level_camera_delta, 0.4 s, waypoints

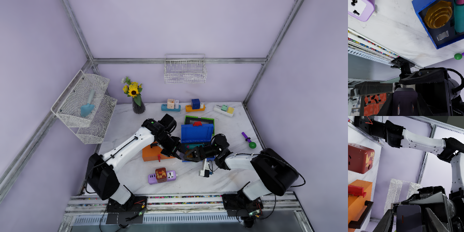R 59 683 297, -96 0 -28, 7 -97 -25, 42. L 33 676 309, 59 77 -22, 52 -17 84, 27. Camera 874, 0 77 64, 100 0 0

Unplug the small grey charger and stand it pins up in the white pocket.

R583500521463530489501 L500500500500500500486
